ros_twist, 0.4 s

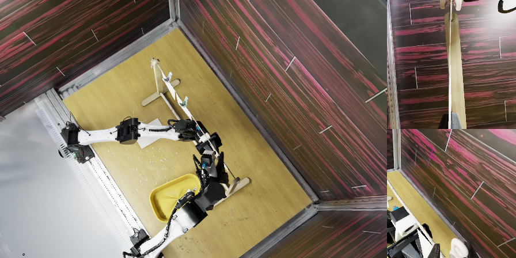R 443 -171 464, 75 59 -30, 67 -67 32, 21. L 463 -167 307, -7 -90 44, -99 2 -10, 1. Camera 261 -276 1675, 13 19 -97, 82 -58 0

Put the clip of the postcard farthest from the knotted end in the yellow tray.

right_twist: {linear: {x: -0.002, y: -0.001, z: 0.029}, angular: {x: 0.00, y: -0.01, z: -0.08}}
right_gripper: {position: 0.010}
left_twist: {linear: {x: 0.001, y: 0.000, z: -0.011}, angular: {x: 0.00, y: 0.00, z: 0.00}}
left_gripper: {position: 0.000}
